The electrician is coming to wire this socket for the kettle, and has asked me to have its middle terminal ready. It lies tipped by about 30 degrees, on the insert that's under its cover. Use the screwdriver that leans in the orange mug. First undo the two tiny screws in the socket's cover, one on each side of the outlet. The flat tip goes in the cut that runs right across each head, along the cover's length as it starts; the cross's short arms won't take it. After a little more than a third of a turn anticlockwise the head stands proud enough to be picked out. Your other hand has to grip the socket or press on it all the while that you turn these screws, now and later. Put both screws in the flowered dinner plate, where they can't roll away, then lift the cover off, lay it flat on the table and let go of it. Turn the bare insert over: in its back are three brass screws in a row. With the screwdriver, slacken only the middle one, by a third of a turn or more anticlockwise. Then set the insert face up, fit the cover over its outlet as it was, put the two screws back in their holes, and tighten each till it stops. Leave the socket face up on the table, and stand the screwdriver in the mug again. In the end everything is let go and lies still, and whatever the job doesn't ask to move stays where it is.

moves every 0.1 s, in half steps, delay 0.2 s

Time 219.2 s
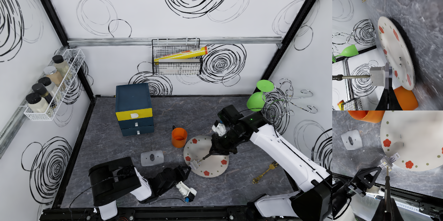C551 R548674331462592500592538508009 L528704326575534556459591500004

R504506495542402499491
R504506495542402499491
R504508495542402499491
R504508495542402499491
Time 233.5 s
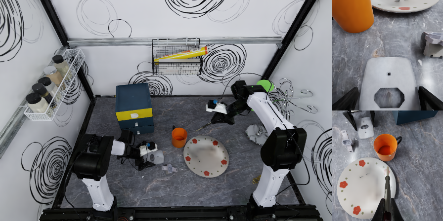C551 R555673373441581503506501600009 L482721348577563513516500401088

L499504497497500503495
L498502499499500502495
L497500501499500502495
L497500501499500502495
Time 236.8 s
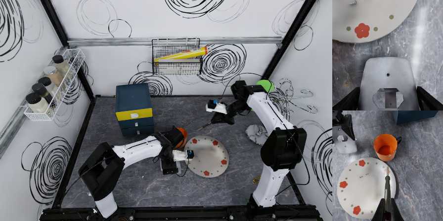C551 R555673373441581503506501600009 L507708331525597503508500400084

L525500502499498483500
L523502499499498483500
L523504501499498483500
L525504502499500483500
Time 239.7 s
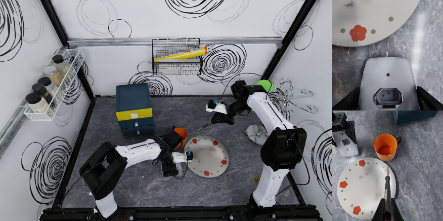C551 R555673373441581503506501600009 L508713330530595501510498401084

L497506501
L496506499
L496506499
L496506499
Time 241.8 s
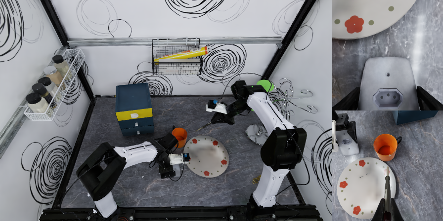C551 R555673373441581503506501600009 L506715330534594502510499401084

L498506499
L498506499
L498504499
L496504499
L497504497
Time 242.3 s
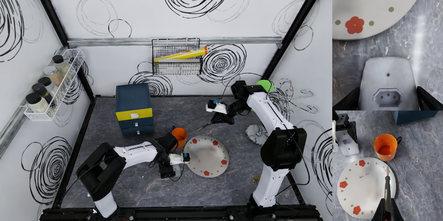C551 R555673373441581503506501600009 L506715330535594502510499400084

L497504497
L498504499
L498504499
L496504499
L497504497497500501514
L499504497497500501509
L500502500499500502506
L501498503
L503496503
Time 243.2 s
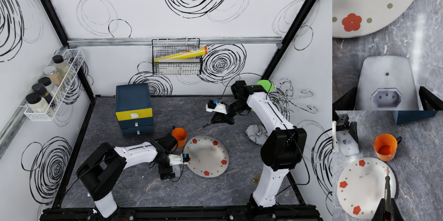C551 R555673373441581503506501600009 L506716330534594502510498400092

L503496503
L503496503
L503496503
L503494503
L503494505
L504494506
L504496506
L501498503
hold
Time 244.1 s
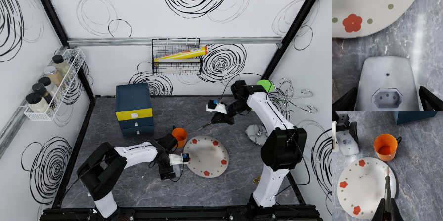C551 R555673373441581503506501600009 L506716330534594502510499400092

hold
L504492499
L509484499
L520470503502504501500
L526462504503510503500
L542462506508532513500
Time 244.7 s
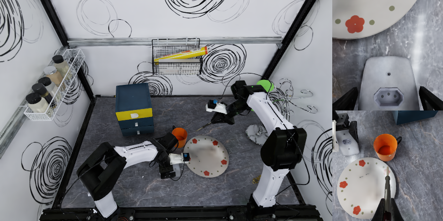C551 R555673373441581503506501600009 L506715331533594502510499400092

L548470508513552523500
L549484506516566533494
L539492503519572538494
L531498502518574540488
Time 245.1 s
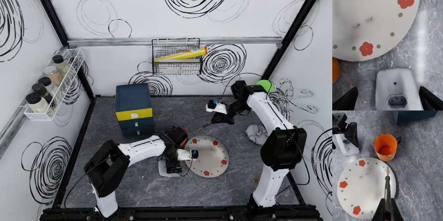C551 R555673373441581503506501600009 L516707334531595504494506400091

L528504503520576541488
L527508507520578541488
L527510507520578541488
L529510508520580542488
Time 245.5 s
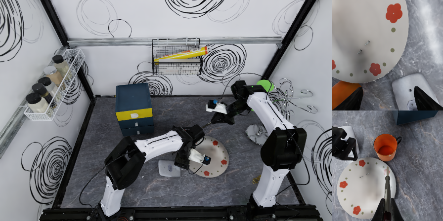C551 R555673373441581503506501600009 L526706337518598507458513410075

L529510508521580543488
L534516511521580543488
L536522512521580543488
L537532515520576542488
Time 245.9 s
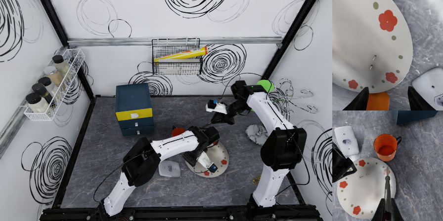C551 R555673373441581503506501600009 L536706340504599516422513439055

L537540515520572542488
L516538510512550534488
L497534503507530523488
L482522498501516517488
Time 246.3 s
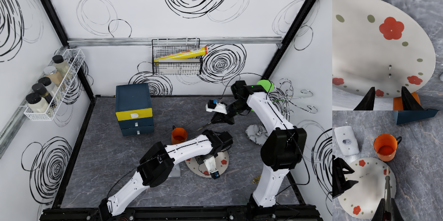C551 R555673373441581503506501600009 L545710342498597525406506467039

L482512496500508513489
L484514497499504510494
L485514495499502508500
L485514495497502508500
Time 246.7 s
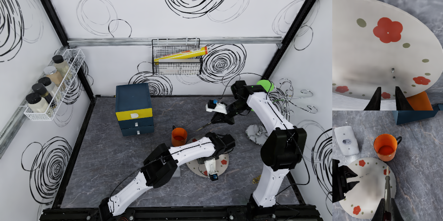C551 R555673373441581503506501600009 L546712343495596528403502475022

L485514495497502508500
L487510496497502508500
L491508497
L492506497
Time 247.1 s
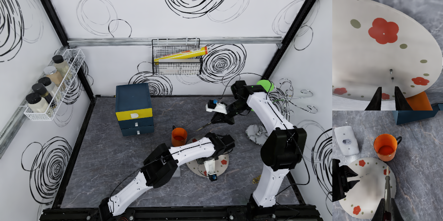C551 R555673373441581503506501600009 L545713343494596528403500476021

L494506498
L496506499
hold
hold
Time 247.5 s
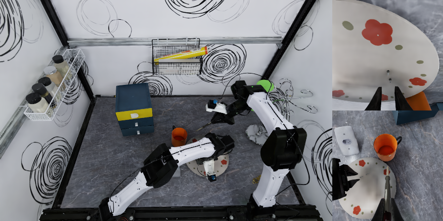C551 R555673373441581503506501600009 L544714343492596527403498477021

hold
L501512496
L503522492501502498500
L504522493
L510520495
L519508500504504493500
L520508498503504492500
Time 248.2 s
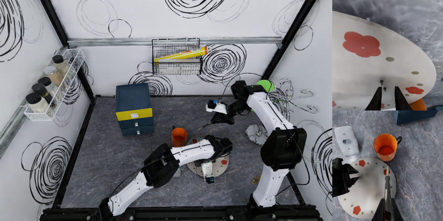C551 R555673373441581503506501600009 L542718341489596526403495477021

L515510499502504494500
L515512499502502494500
L513516498
L513518498
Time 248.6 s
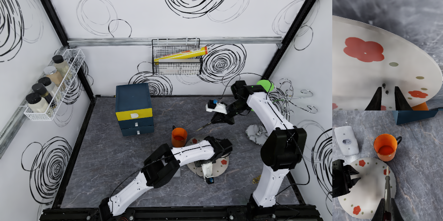C551 R555673373441581503506501600009 L543719341490596526403496478021

L511514497
L513508498
L511504497
L511504497
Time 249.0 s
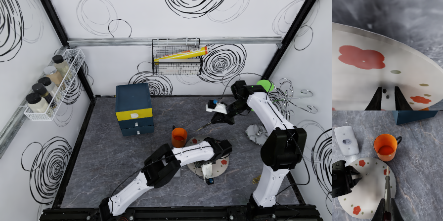C551 R555673373441581503506501600009 L543721341490596527403496478021

L511504497
L511504497
L511504497
L509504499
L507504498
L505504497
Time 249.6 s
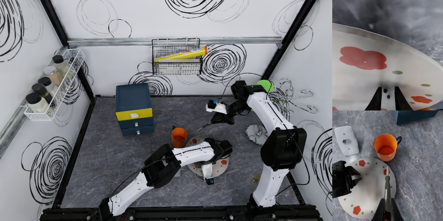C551 R555673373441581503506501600009 L543721342491595528402497478021

L505504497
L505504497
L505504497
L505504497
L505504497
L505504497
L505504497
L505504497
L508502496499504497500
L510500495499508497500
L510502495499512497500
L508504494497516497500
L506504494497512497500
